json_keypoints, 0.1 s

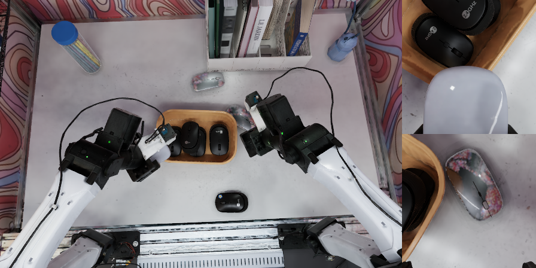R 293 -149 120, 33 15 -93, 44 -90 1, 84. L 235 149 134, 12 -29 -95, -86 -51 5, 56. Camera 131 17 834, 22 -1 -97, -4 -100 0
{"right": {"points": [252.8, -167.5, 232.2, 269.7, -102.5, 120.0, 315.4, -196.2, 121.0]}, "left": {"points": [220.7, 184.6, 248.3, 202.1, 129.7, 136.4, 267.7, 168.7, 132.5]}}

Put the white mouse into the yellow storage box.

{"right": {"points": [255.3, -186.9, 234.4, 272.6, -112.6, 128.1, 331.6, -198.7, 128.7]}, "left": {"points": [221.3, 167.8, 261.9, 239.4, 126.0, 149.4, 263.7, 152.7, 149.2]}}
